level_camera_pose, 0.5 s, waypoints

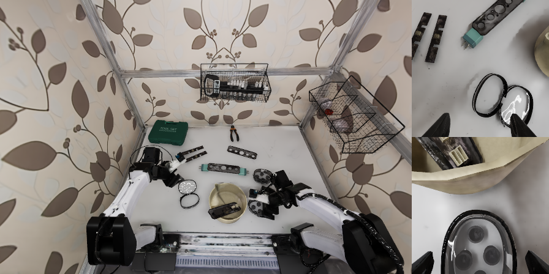R 226 848 302, -47 88 10, 21 0 98, 93. L -165 738 415, 49 80 35, 60 -1 -80, 62. Camera 887, -3 75 66, 100 4 0
R556712326453588510521500598093 L459684354549580535560499420062

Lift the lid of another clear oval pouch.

R556712326453588509521501598085 L459684354549580535559499420063
